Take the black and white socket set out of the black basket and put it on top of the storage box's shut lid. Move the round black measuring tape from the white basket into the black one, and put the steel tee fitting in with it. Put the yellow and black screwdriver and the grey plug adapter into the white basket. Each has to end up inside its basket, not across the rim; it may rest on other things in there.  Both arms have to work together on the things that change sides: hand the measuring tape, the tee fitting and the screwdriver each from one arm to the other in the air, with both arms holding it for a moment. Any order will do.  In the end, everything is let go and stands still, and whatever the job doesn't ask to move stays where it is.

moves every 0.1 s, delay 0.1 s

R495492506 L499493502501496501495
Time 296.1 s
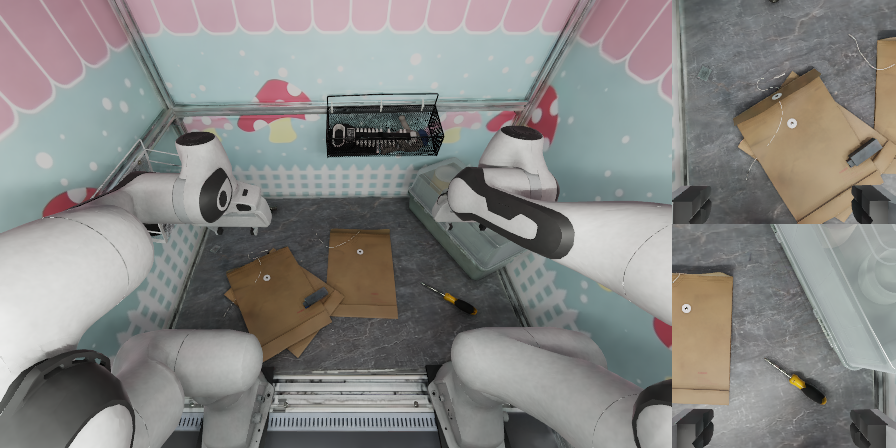C552 R586650361500600501600500498078e586567244 L434652359499600499600501498079e433566244

R491483512 L497485504501491501500
R483469523501500500488 L495473506502483502492
R475458530501500500488 L492463507502478503494
R468452537500500500492 L491456506502474504490
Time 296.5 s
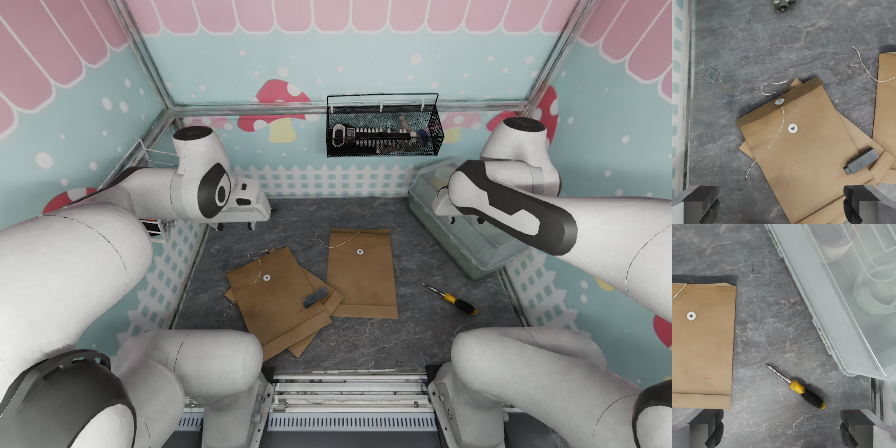C552 R585644364500600504600500498064e586566245 L433648362499600502600501507066e433567244

R464450541 L491453505502473504500
R463451544497501501487 L491452505502472504490
R463453546497501501500 L491453505502471504500
R463454547497501501488 L491454505502471504490
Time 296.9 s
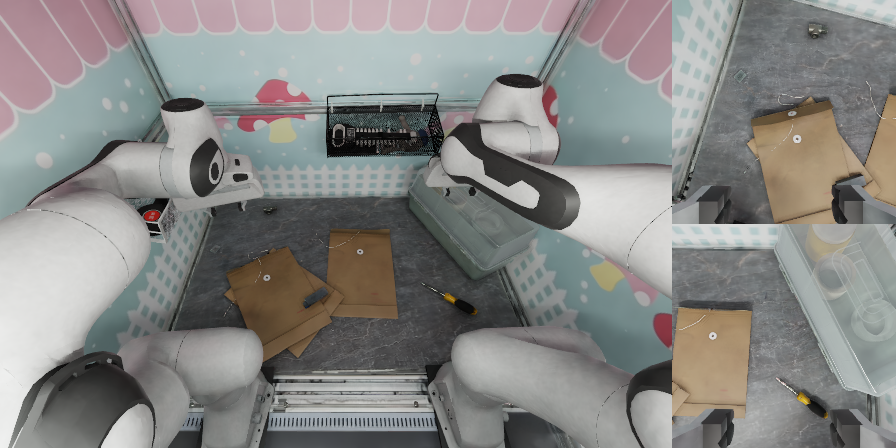C552 R576627374501600508600499499050e585564250 L431634365495600504595504532054e437567244

R464454548497501501500 L491454505502471504495
R462456549497501501488 L490455505501471504489
R462458552498501501500 L489455506501471504500
R463466551498501501488 L488463506501474503490
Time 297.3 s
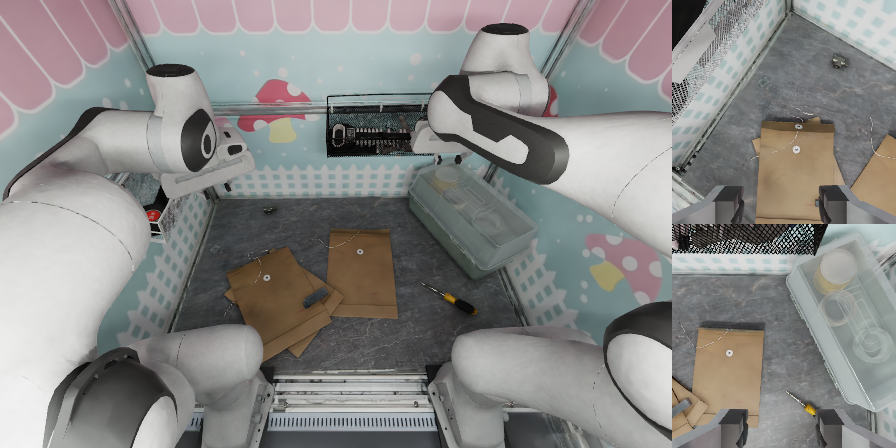C552 R568612386502599511600498499034e584561261 L428620367490599506581504558039e441567244

R465474549 L486470508500476503495
R469481546497502500500 L485478508499478503500
R470486546498502500496 L481485509498479503496
R471489546498501499494 L478489511498480503495
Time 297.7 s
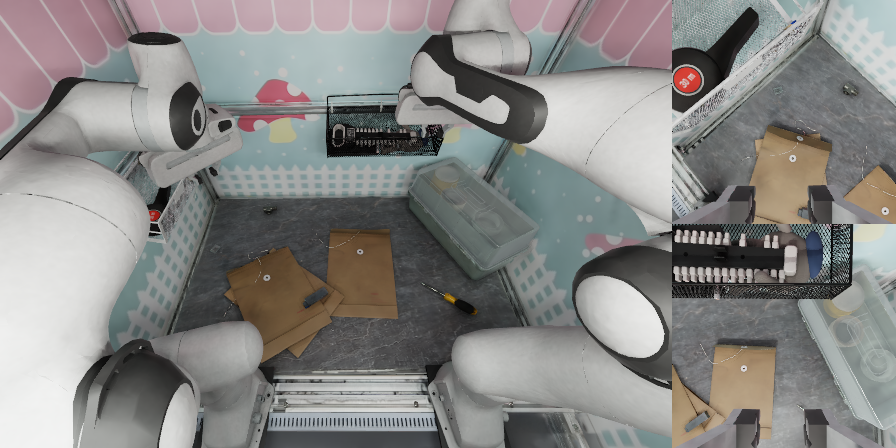C552 R559602398501599512600500499023e582560275 L425610369487599508566503575029e445567246

R471491546 L476491511498480503500
R472493547499501498500 L472495512498480503500
R472494549499501497493 L470497511498480503495
R473496549500501497493 L468500511498480503495
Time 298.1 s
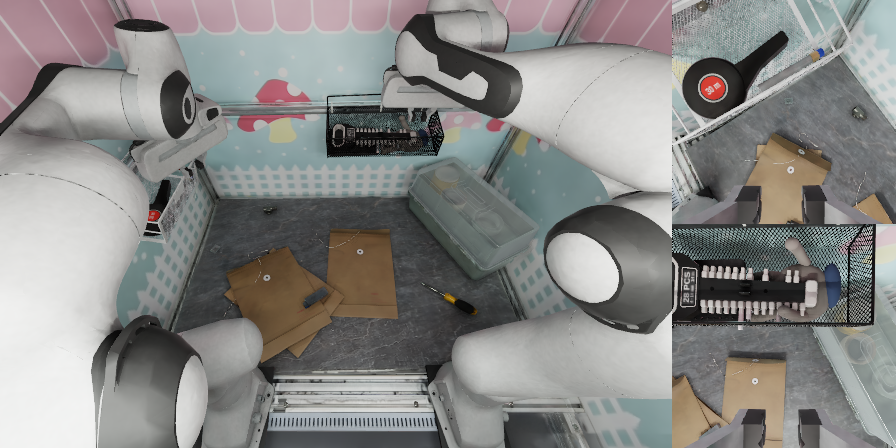C552 R551599410499599513600501499016e581560287 L418607371484598507551502586022e446565250

R472496549500501497494 L466501512499479503489
R472496549500502497500 L465502513499479503500
R474496547500502497500 L467502513500480503500
R481498536499502497507 L476502512500486503500
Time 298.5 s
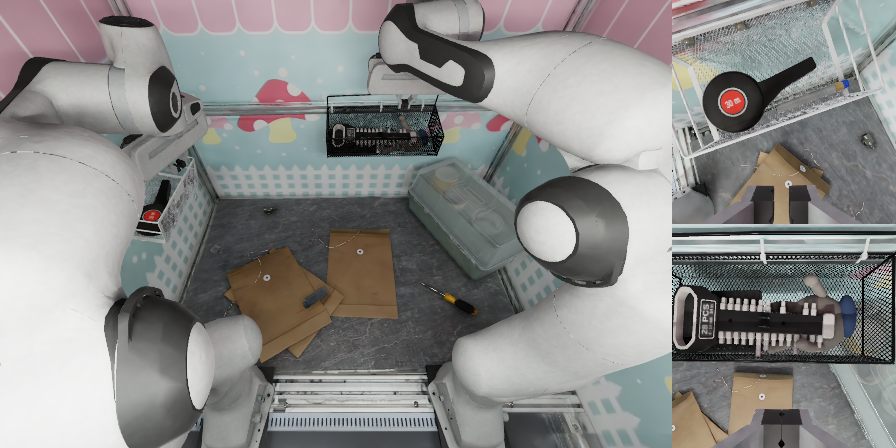C552 R543596422499599516600501499001e579563300 L409607373481598504533502594008e447564254

R485499530499501497496 L477502512500487503500
R488500525499501497500 L477502512500487503500
R489499522499501497500 L476502512500486503500
R490499519500502497500 L477502511500487503500
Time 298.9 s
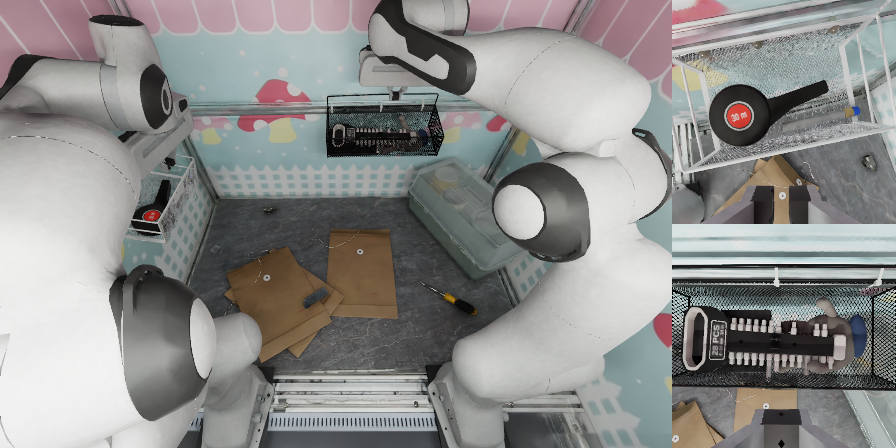C552 R539596430500599516600500499000e577566310 L402607375479598503521502598008e446563258

R491501516500502497500 L481503511500489502500
R493502512499502497500 L484503510499491502492
R495503508499501497500 L486502509499492502492
R497503506499501497500 L486502509499493502500
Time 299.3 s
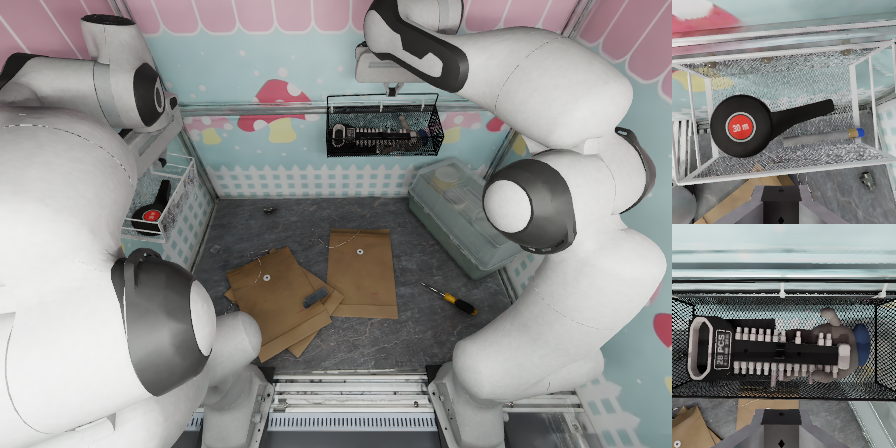C552 R537595433500599516600500499000e576568314 L398607376478598502511501599000e446562261

R498503506499501497500 L486502509500493502500
R498503505499501497500 L486502509500493502500
R498503505499501497500 L488502508500493502500
R497504505 L491502507499495502500
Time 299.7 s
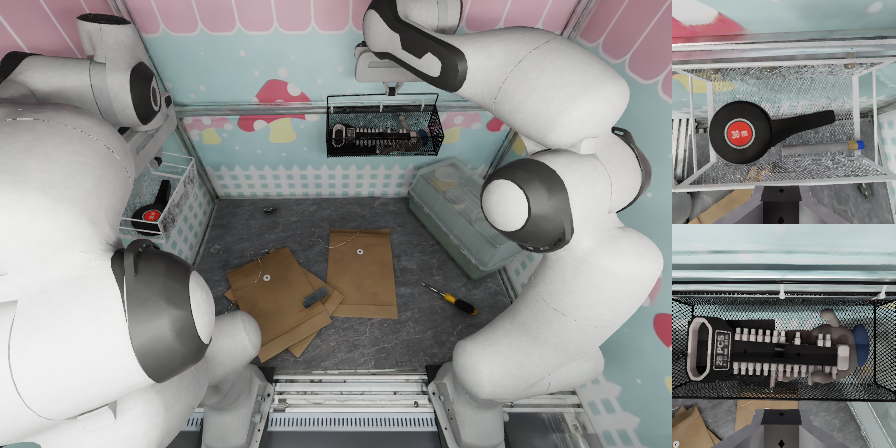C552 R537595433501599516600499499000e576569315 L395607377478598501506500600000e445562263

R498503504 L493502506499497502500
R499502502 L495502506499498502500
L496502506499498502500
R501498499 L496502506499498502500
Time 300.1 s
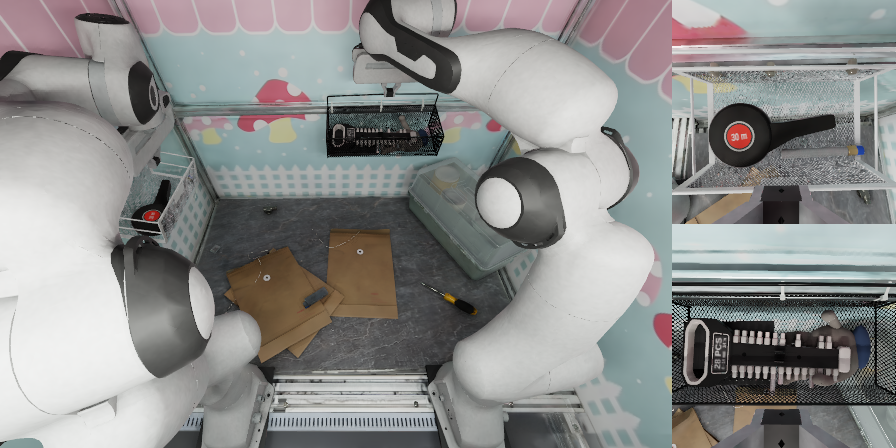C552 R536596435503599515600497498000e575570317 L394607377477597501504500600000e445561264

R501498498 L496502505
R501499498 L497502504
L498501502
hold
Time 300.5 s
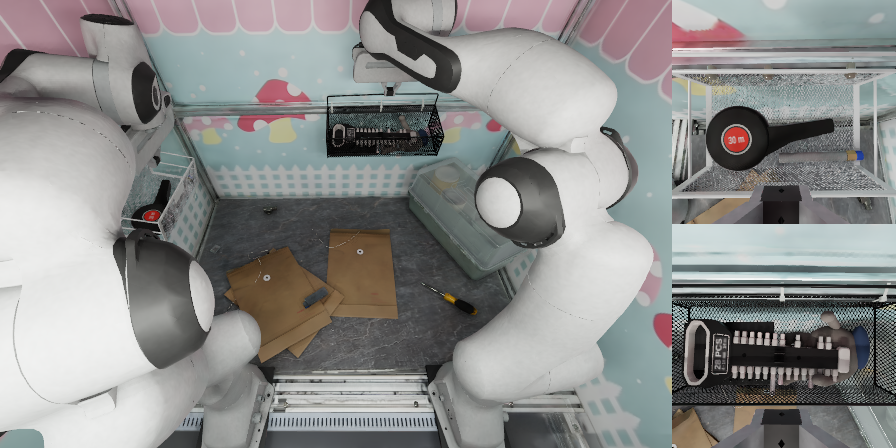C552 R537596435503599515600498498000e575570317 L393608379476597500503501600000e445561265

hold
hold
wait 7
R498510506501501500500
R496519513
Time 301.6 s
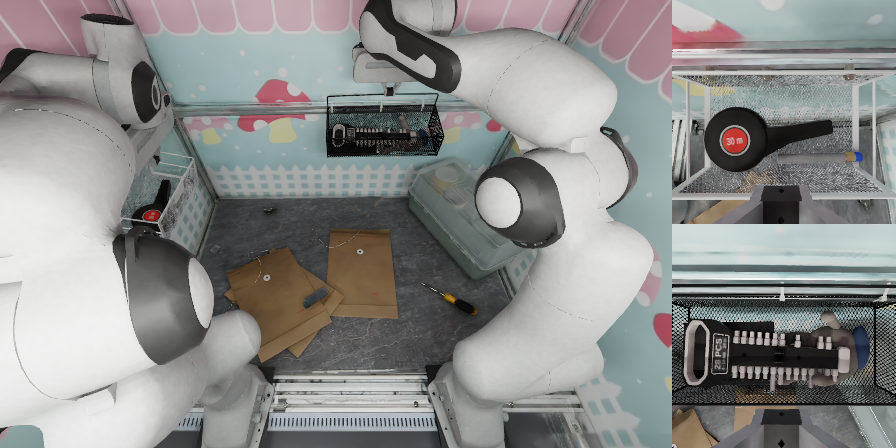C552 R537596435503599515600497498000e575570317 L393608379476597500502501600000e444561266

R494529522503501501500
R492537531504501501500
R492537532504501501500
R491539535504502500500
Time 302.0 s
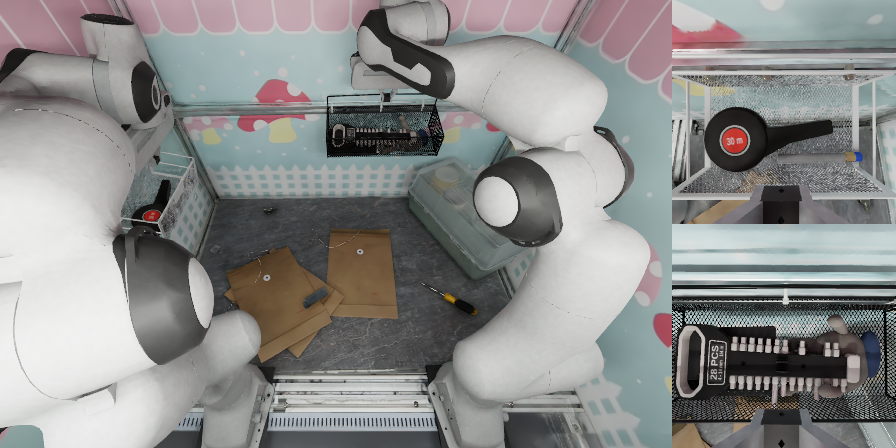C552 R535602439503598517600498498000e575571319 L393608379476597500502501600000e444561266

R491538536505502500500
R490534533504502500500
R490535534504502501500
R490536535505502501500
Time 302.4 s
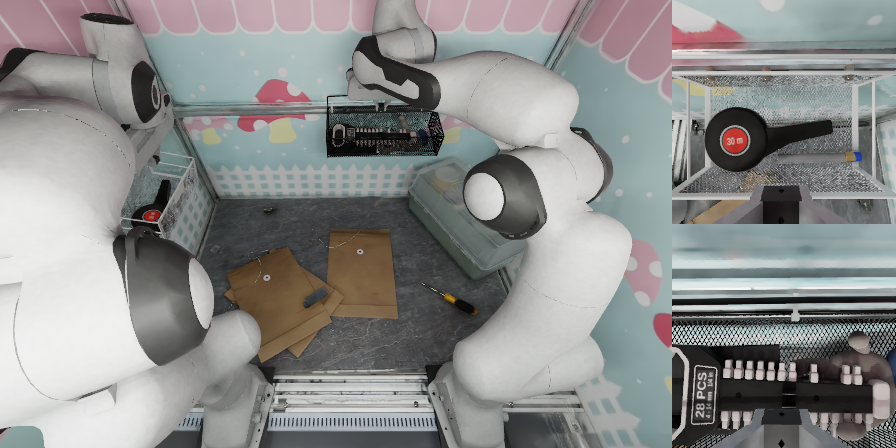C552 R534613446503598520600498496000e574574324 L393608379476597500502501600000e445561266

R491532534505502501500
R493531530504501500500 L500502499
R494529526503501500500
R496524523503501500500
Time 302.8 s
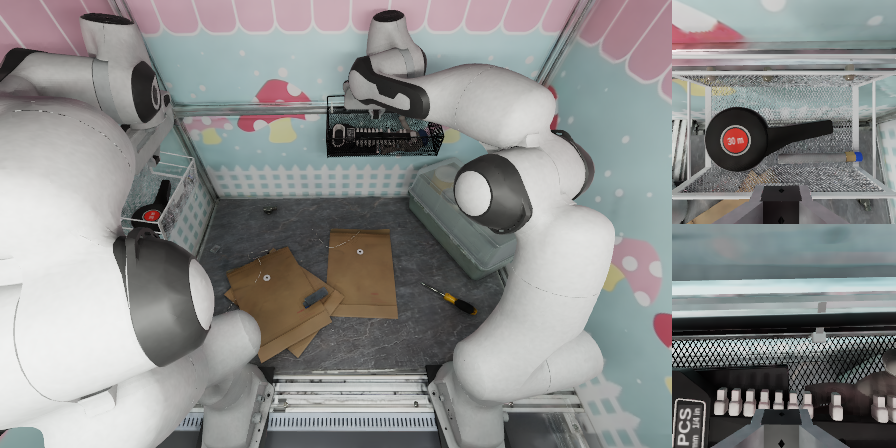C552 R532623453503597523600498496000e573578328 L393608379476597500502501600000e445561266

R497520520503502500500
R498517517
R499515514
R499512512
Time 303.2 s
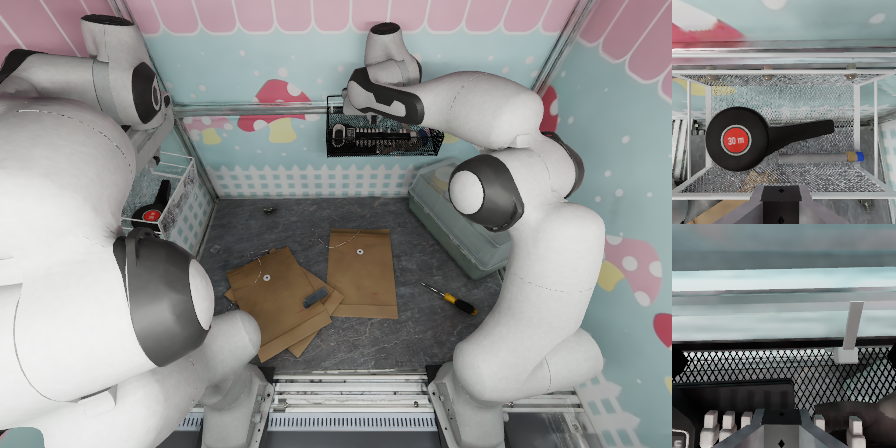C552 R531629456503597523600498495000e572580331 L393608379476597499502501600000e445561266

R499512511
R500512511
R500513511
R500514511
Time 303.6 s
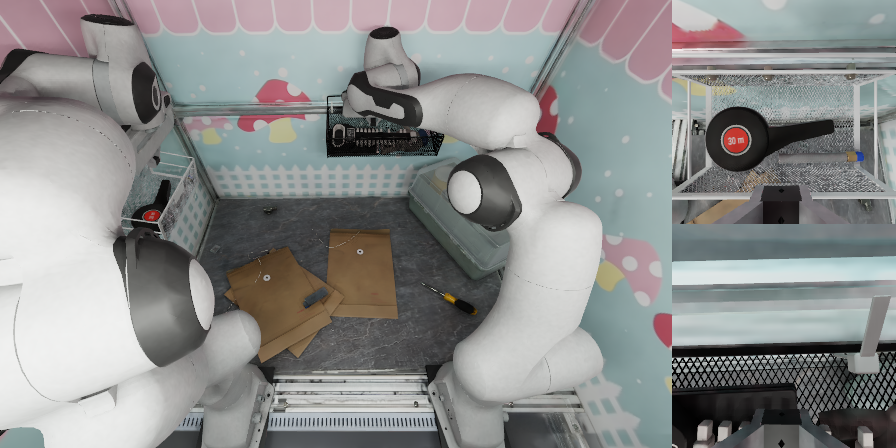C552 R531632456503597524600498495000e572581332 L393608379476597500502501600000e445561266

R500513510
R500510509
R500507509
R500505509
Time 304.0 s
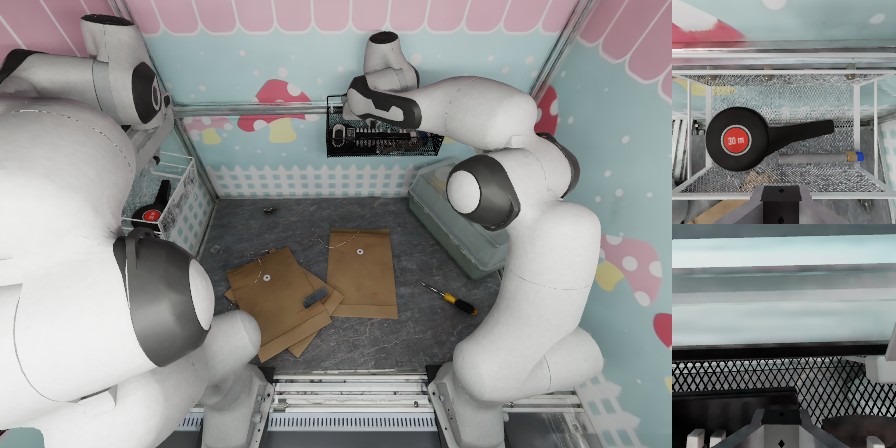C552 R531634457503597524600498495000e572581332 L393608379476597500502501600000e445561266

R500504509
R500504509
R500504508
R499503506
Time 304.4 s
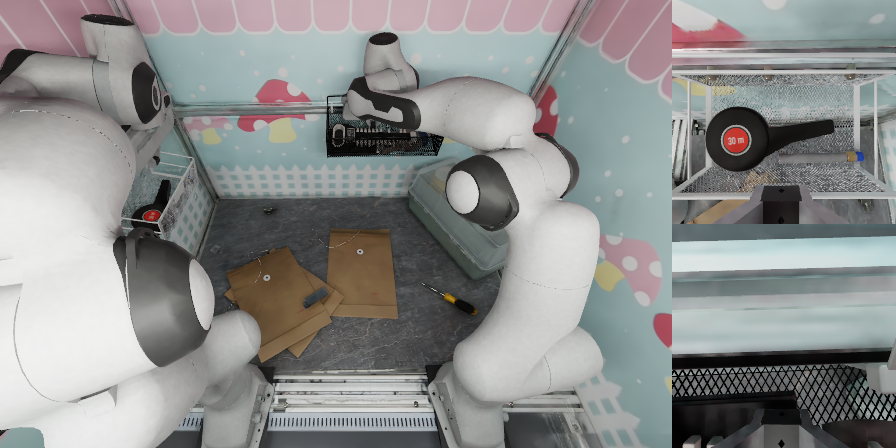C552 R531634458503597525600498495000e572582332 L393608379476597500502501600000e445561266

R499501505
R499499503
R499498503
R500498502
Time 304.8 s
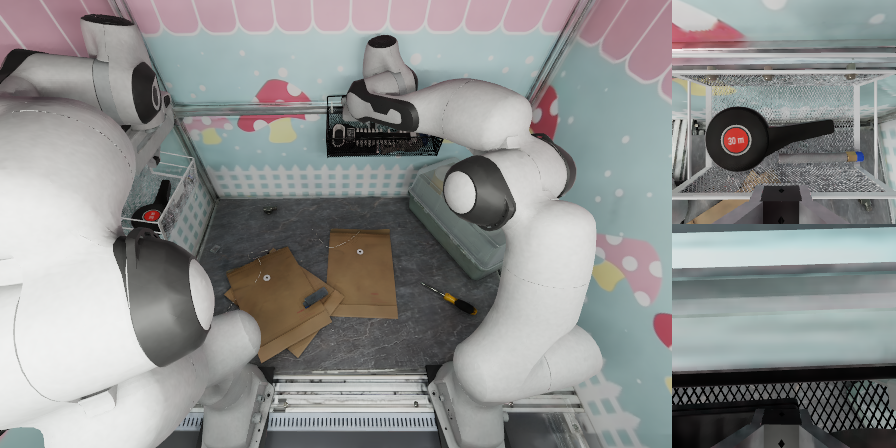C552 R531636459503597525600498494000e571582333 L393608379476597500502501600000e445561266

hold
hold
hold
hold
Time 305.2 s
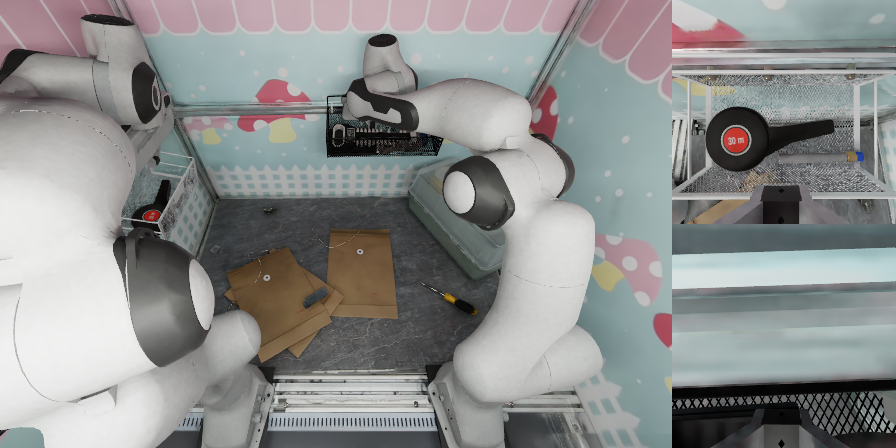C552 R531635459503597526600498494000e571583333 L393608379476597500502501600000e445561266

R500500495497501500500
R500500491495502500500
R500500489494502501500
R499500488493502502500
R498501488493503502500
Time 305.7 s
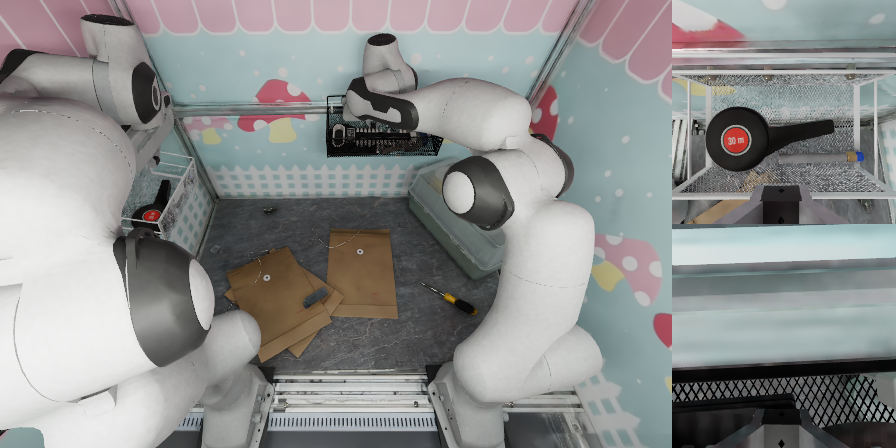C552 R532635458505597522600497493000e571583333 L393608379476597500502501600000e445561266

R497501487492503503500
R495501488493502504500
R494501491495501505500
R494501493496501505500
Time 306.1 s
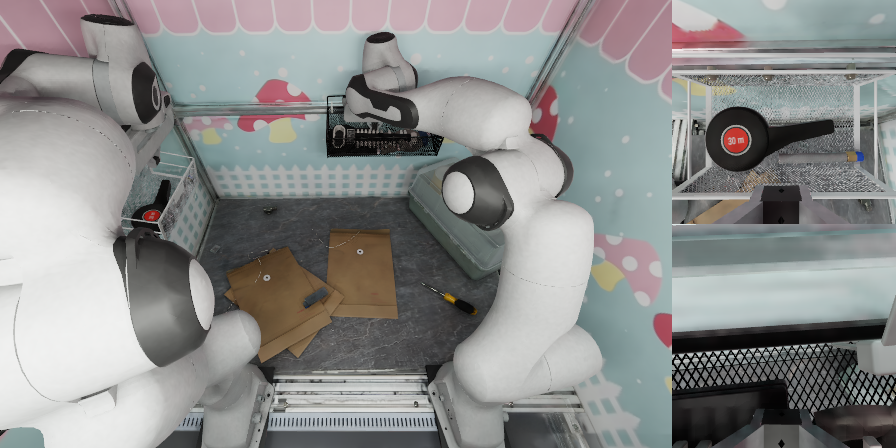C552 R532636455507598518599495490000e571583333 L393608379476597500502501600000e445561266

R494501493497501505500
R494500493497501505500
R494500493497500505500
R495500494497500504500
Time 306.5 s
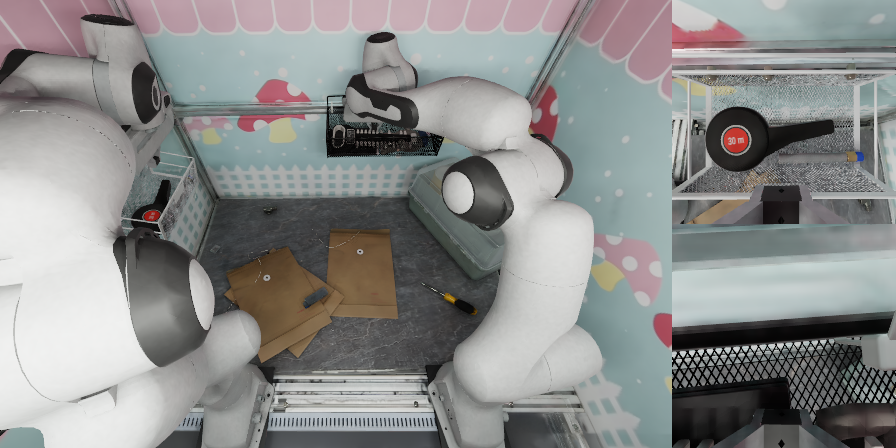C552 R532636455505598517599497490000e571583333 L393608379476597500502501600000e445561266

R497500495498500502500
R499500496
R499499497
R500499498
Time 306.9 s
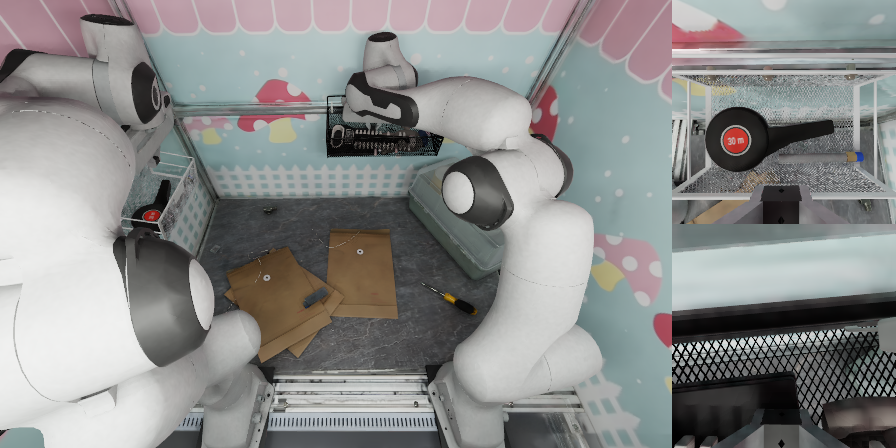C552 R531636454503599515599499489000e571583333 L393608379476597500502501600000e445561265

R500499498
R500499498
R500499498
R500499498
R500499498
R500500498
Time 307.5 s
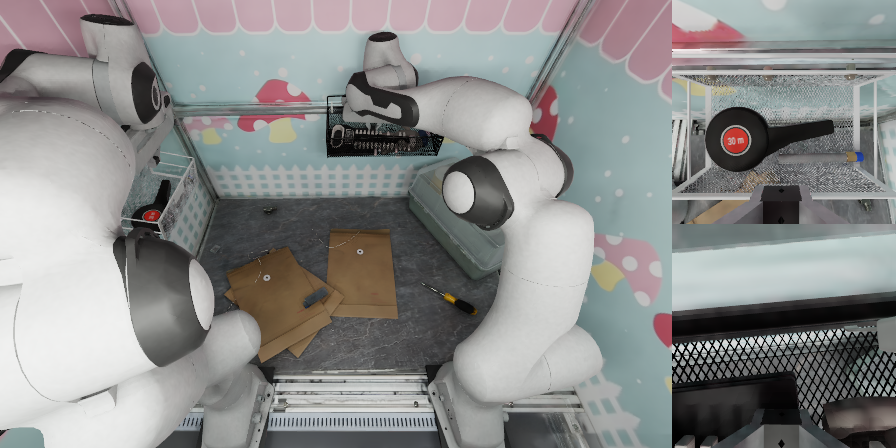C552 R531636454503599515599499489000e571583333 L393608379476597500502501600000e445561265

R500500498
R500500498
R500504500
R500508501
R500511502
R500514502
R500514502
R500515501
R500516500
R500516498
R500516495
R500515492
R500513490
R500513490
R501513490
R501513490
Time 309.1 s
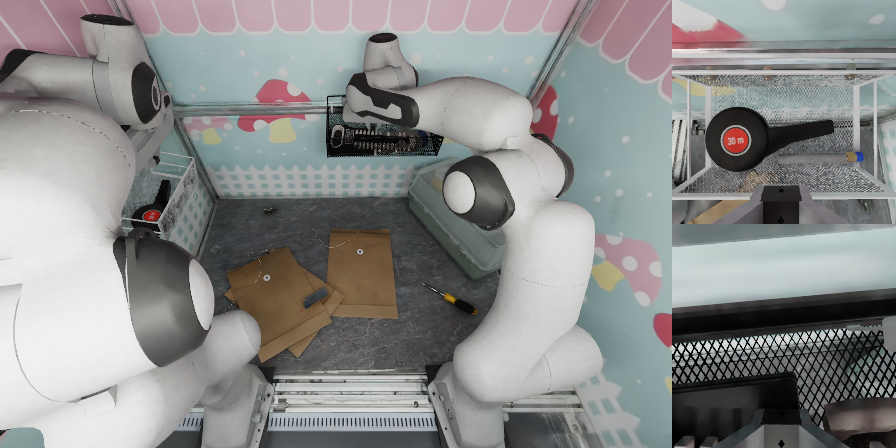C552 R531636454502599516599499489000e571583333 L393608379476597500502501600000e445561265

R501513490
R501513490
R501513490
R501513490
R501513490
R501513490
R501513490
R501513490
R501513490
R501513490
R500509489
R500505488
R500503488
R500501488
R500500488
R500499488
R500498487
R500498487
R500497487
R501497487
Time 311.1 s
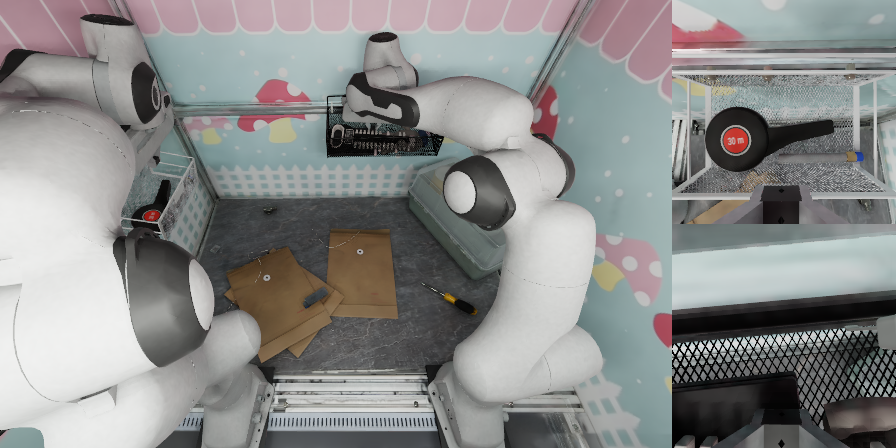C552 R531636454502599516599500489000e571582333 L393608379476597500503501600000e445561265

R501497487
R501498487
R501498487
R501498487
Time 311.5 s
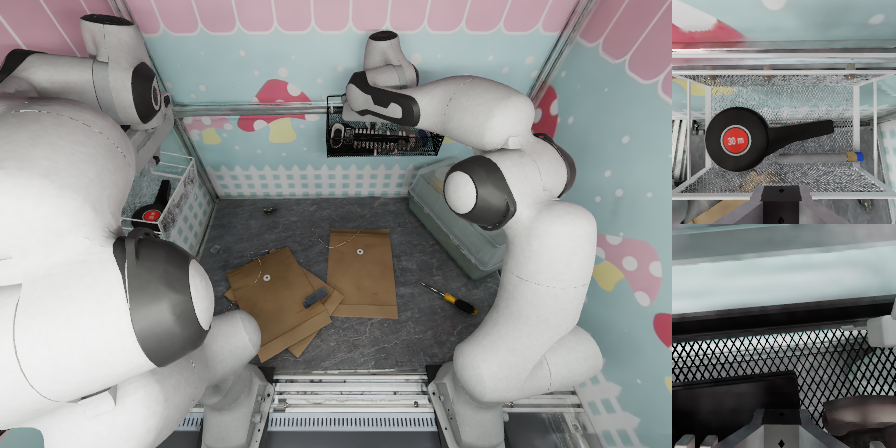C552 R531635454502599516599500489000e571582333 L393608379476597500503501600000e445561265

R501498487
R501497487
R501497487
R501496487
R501496487
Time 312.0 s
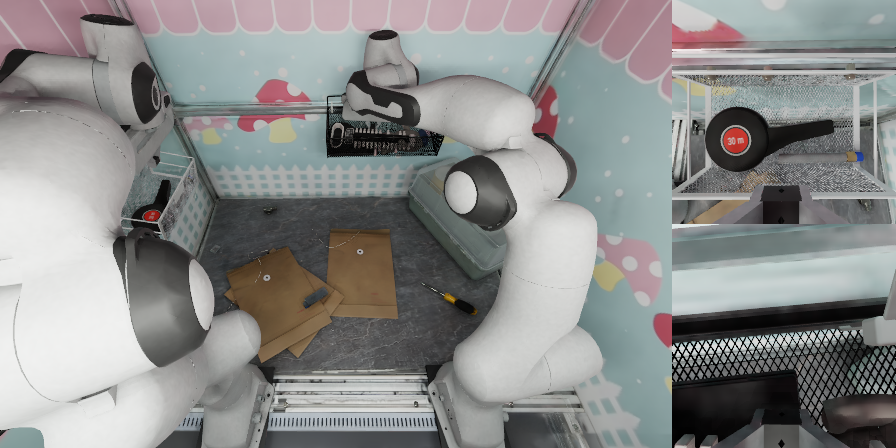C552 R530634454502599517599500489000e572582333 L393608379476597500503501600000e445561265

R501496487
R501496487
R501496487
R501496487
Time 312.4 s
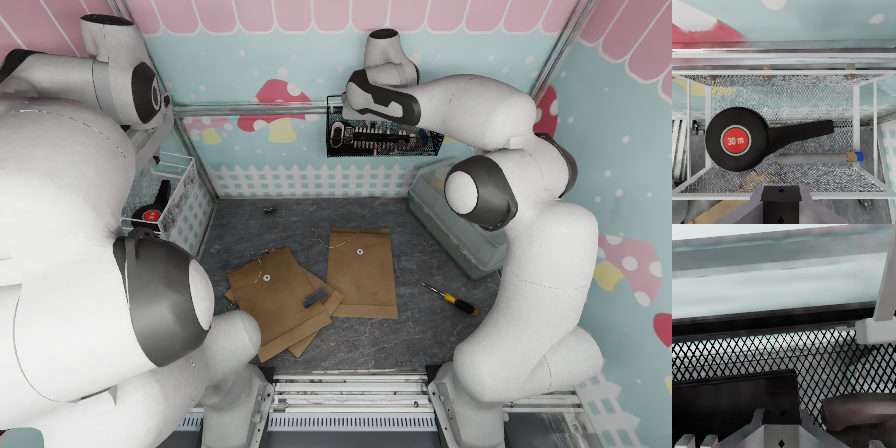C552 R530633454502599517599500489000e572582332 L393608379476597500503501600000e445561265

R501496487497499499500
R501496487497499499500
R502496487497499499500
R502496487497499499500
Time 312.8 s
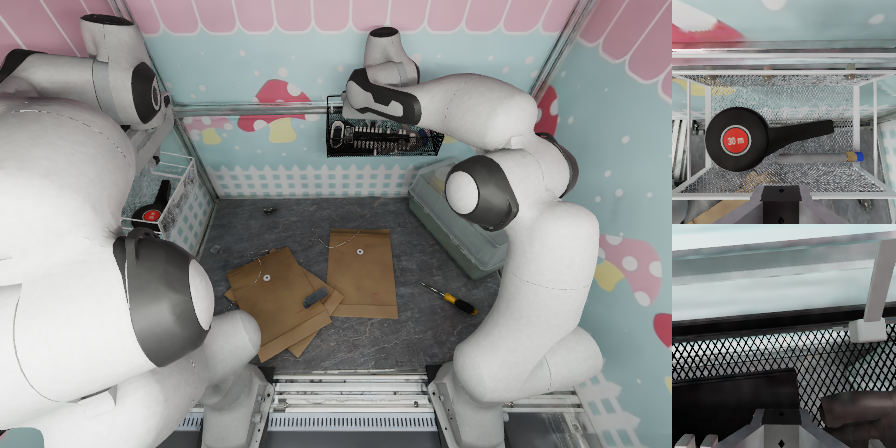C552 R530632454502598517599500489000e572581332 L393608379476597500503501600000e445561265

R502497487497499499500
R502497487497499499500
R502497487497499499500
R502498488497500499500
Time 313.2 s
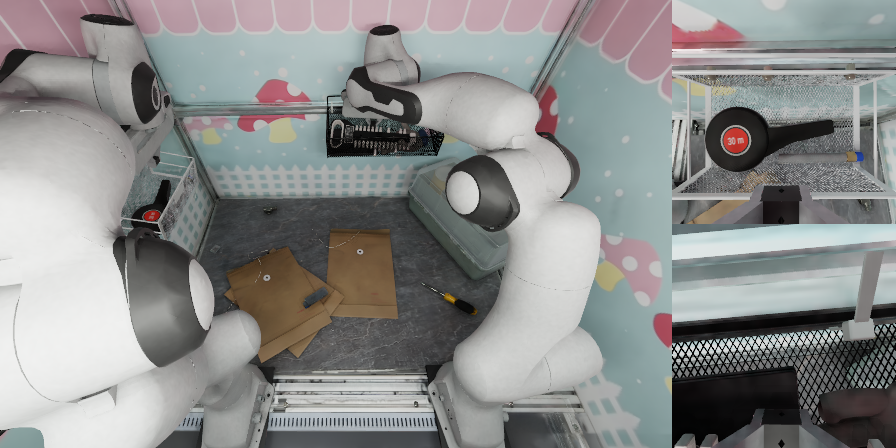C552 R530631454502598518599500489000e572581332 L393608379476597500503501600000e445561265

R502498488496500499500
R502498488496500499500
R502498488496500499500
R502499488497500499500
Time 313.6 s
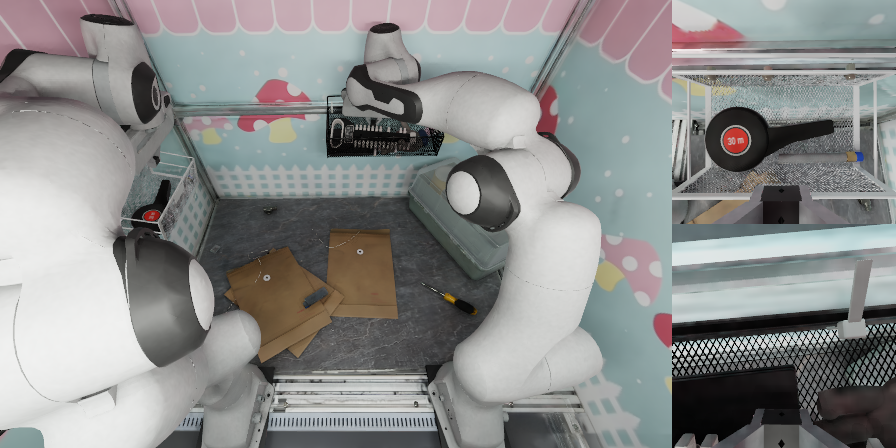C552 R530630453502598517599500489000e572581331 L393608379476597500503501600000e445561265

R502500488497500499500
R502500488497500499500
R502500488497500499500
R502500488
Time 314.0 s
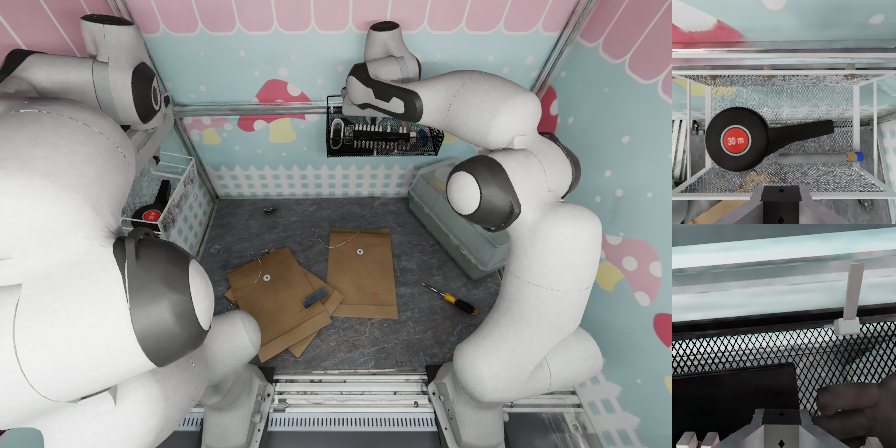C552 R530629453502599517599500489000e572581331 L393608379476597500503501600000e445561265

R502501488
R502501488
R502502489
R502502489
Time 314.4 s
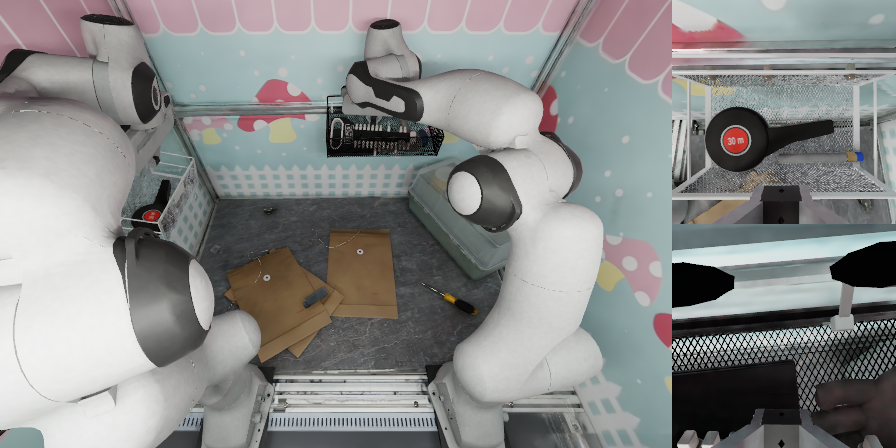C552 R530628452502599517599500490000e572580331 L393608379476597500503501600000e445561265

R503502489
R503502489
R503502488
R503503489
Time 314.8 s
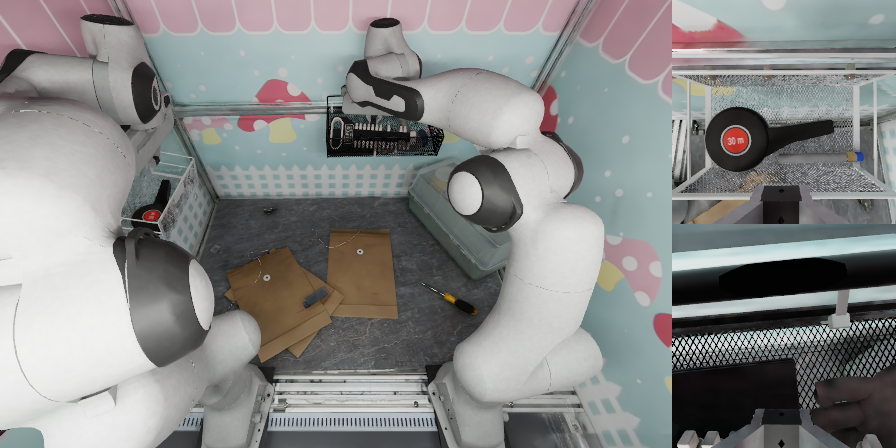C552 R530627452502599517599500490000e572580330 L393608379476597500503501600000e445561265

R503504490
R503505490
R503506491
R503506491
R503506491
R503506491
R503506491
R503506491
R503506491
R503506491
R503506491
R503506491
R503505490
R503505490
R503504489
R503504489
R503504489
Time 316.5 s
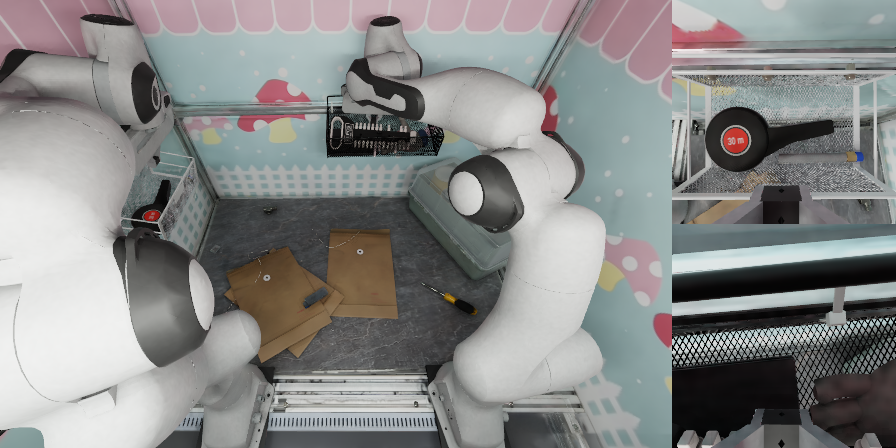C552 R530627451502599517599500490000e572580330 L393608379476597500503501600000e445561265

R503504488
R503504488
R503504488
R503505488
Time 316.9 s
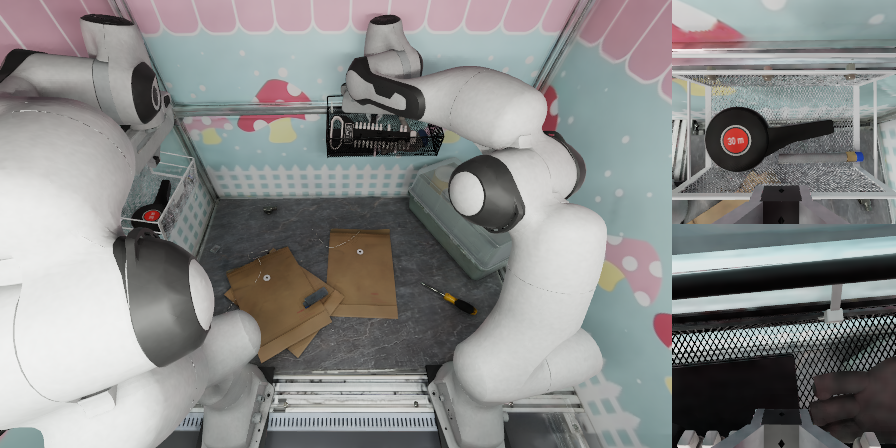C552 R530626451502599516599500490000e572579330 L393608379476597500503501600000e445561265

R503505488
R503505488
R503506488
R504506488
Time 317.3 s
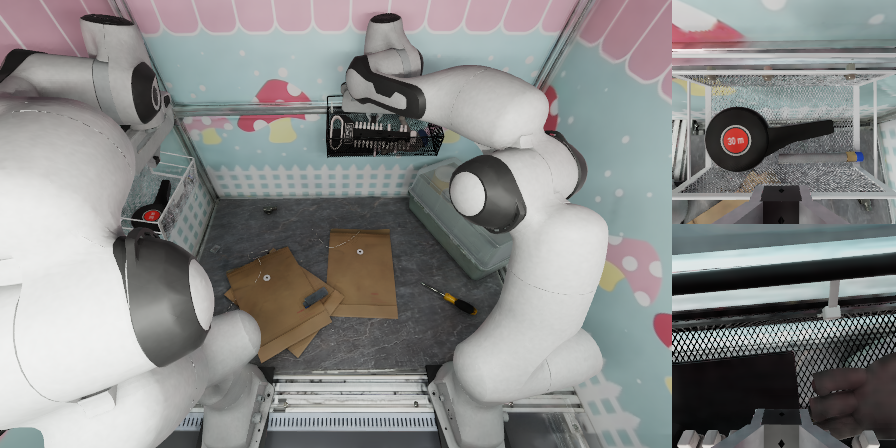C552 R530625450502599516599500490000e572579329 L393608379476597500503501600000e445561265

R504506489
R504506489
R504506489
R504506489
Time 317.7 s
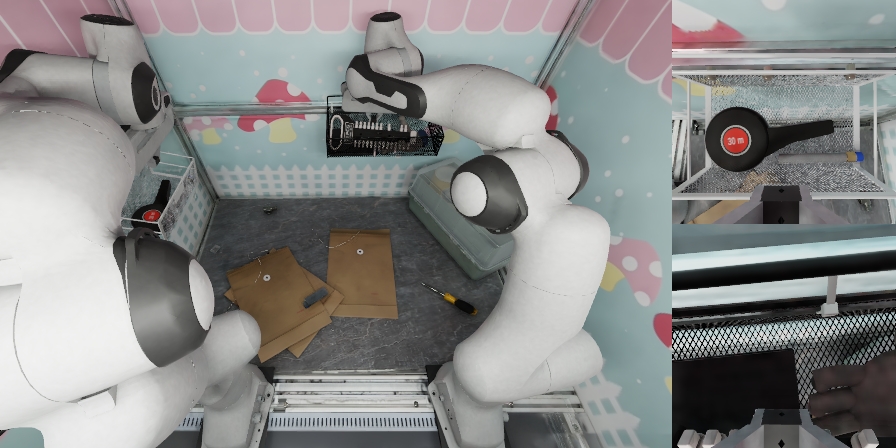C552 R530624449502599516599500490000e572578329 L393608379476597500503501600000e445561265

R504506489
R504506488
R504506488
R504507488
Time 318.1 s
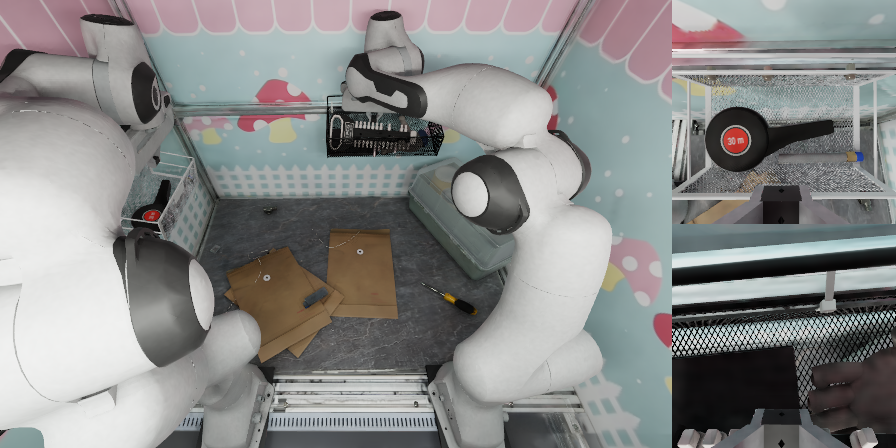C552 R530623449502599516599500490000e572578328 L393608379476597500503501600000e445561265

R504507489
R504508489
R504508489
R504508489
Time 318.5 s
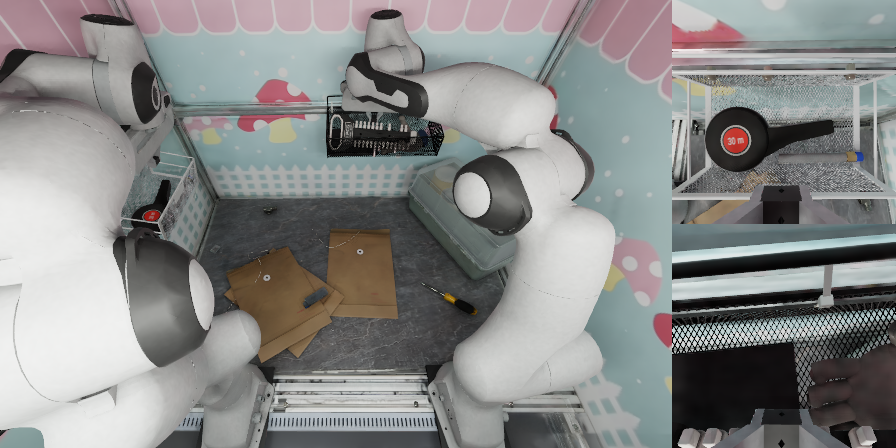C552 R530623448502599516599500490000e572577327 L393608379476597500503501600000e445561265

R504508489
R504508489
R505508489
R505508489
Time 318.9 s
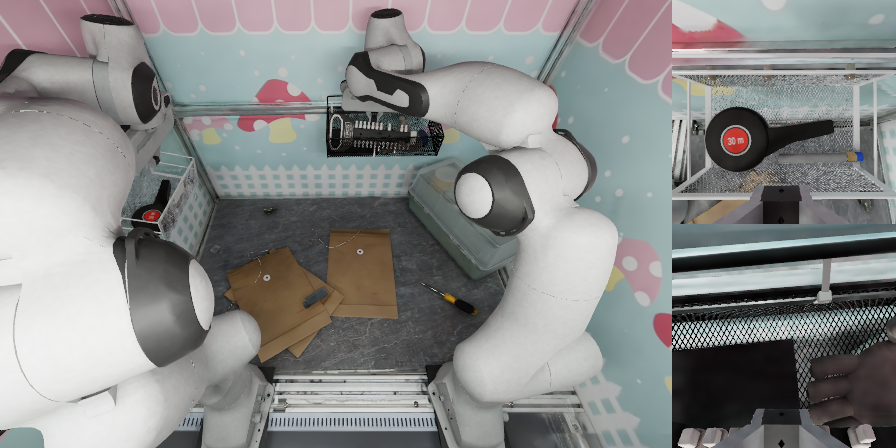C552 R530622447502599516600500490000e572576326 L393608379476597500503501600000e445561265

R505508489
R505508489
R505508489
R505508489
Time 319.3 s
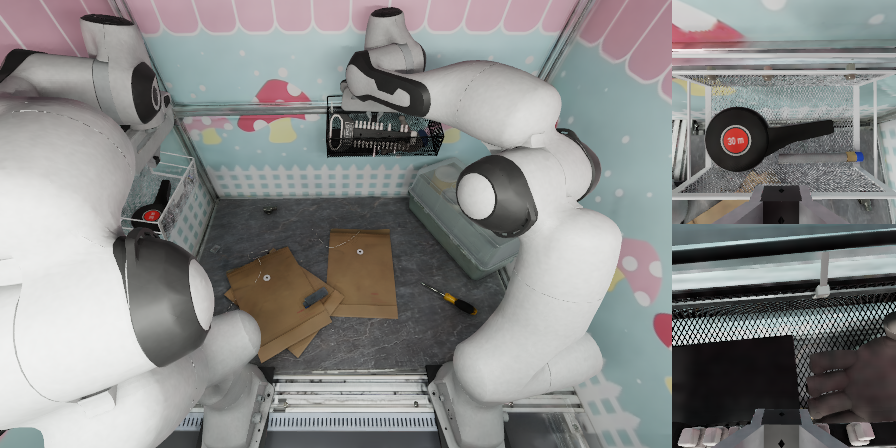C552 R529621445502599516600500490000e572576325 L393608379476597500503501600000e445561265

R505508489
R505508489
R505507488
R505508488
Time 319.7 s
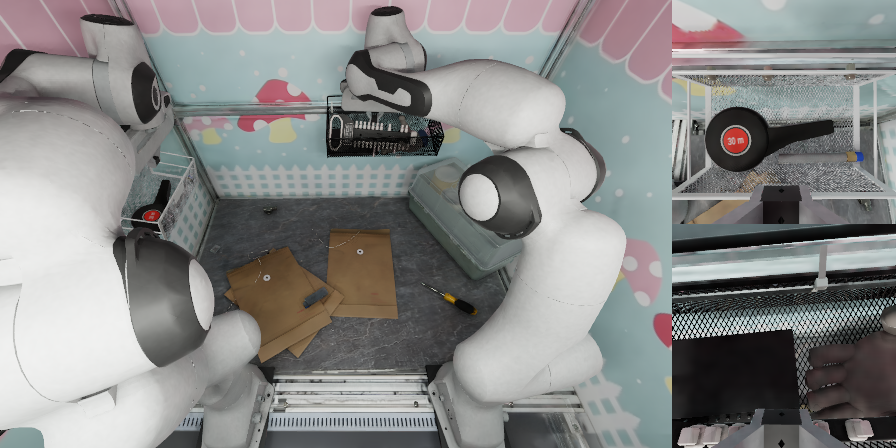C552 R529620444502599515600500491000e573575324 L393608379476597500503501600000e445561265

R505508488
R505508487
R505508487
R506509487
